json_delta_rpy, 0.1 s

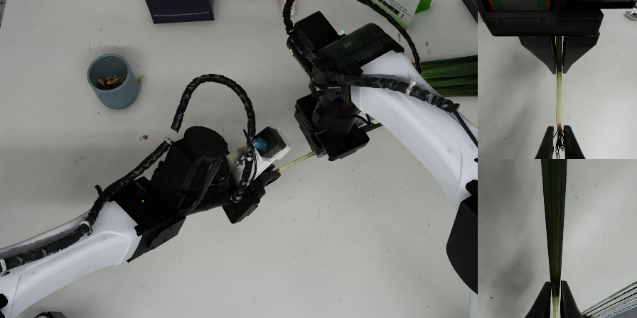R 320 -72 110, -8 11 -99, -87 -50 2, 6. L 275 6 115, 41 -69 -60, -86 -52 0, 12. Camera 12 -1 876, 35 7 -93, 4 -100 -6

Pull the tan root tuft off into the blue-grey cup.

{"right": {"position": {"x": 2.0, "y": -3.2, "z": -0.3}, "rotation": {"roll": 0.1, "pitch": 0.1, "yaw": 0.1}, "grip": 0.05}, "left": {"position": {"x": -3.7, "y": 6.4, "z": 0.4}, "rotation": {"roll": 0.1, "pitch": 0.2, "yaw": -0.1}, "grip": 0.11}}
